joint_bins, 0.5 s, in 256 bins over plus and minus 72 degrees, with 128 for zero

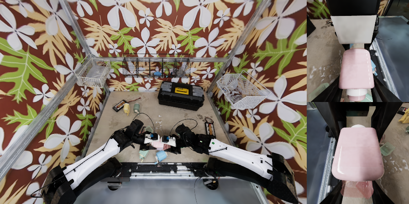R joints 53 65 37 -21 -24 -23, 122 -19 127, 1 71 -70, 100 -6 -4, 53. L joints -39 59 36 -27 42 38, 129 51 154, -8 -81 -58, -100 8 2, 54. Camera -44 63 795, 63 0 -78, 0 -100 0

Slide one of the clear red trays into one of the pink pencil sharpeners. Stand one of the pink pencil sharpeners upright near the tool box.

128 128 128 128 128 128 32 128 128 128 129 128 128 34
